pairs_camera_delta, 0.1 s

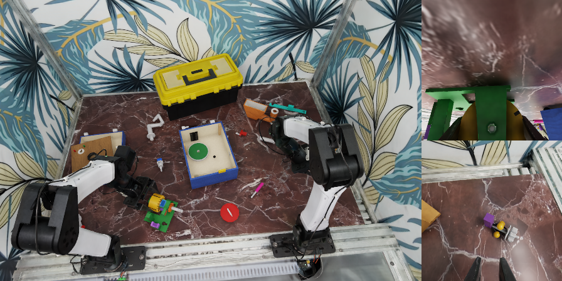R 366 109 892, 68 58 45, -17 72 -67, 21. L -201 214 868, 51 57 64, 32 -82 47, 60. Camera 882, -1 -55 -84

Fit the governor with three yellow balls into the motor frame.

R: position x=+3 y=+3 z=+1 rotation rx=-1.9 ry=-2.8 rz=+0.7 grip=+1 | L: position x=+0 y=+0 z=+0 rotation rx=+0.0 ry=-0.1 rz=+0.0 grip=-41
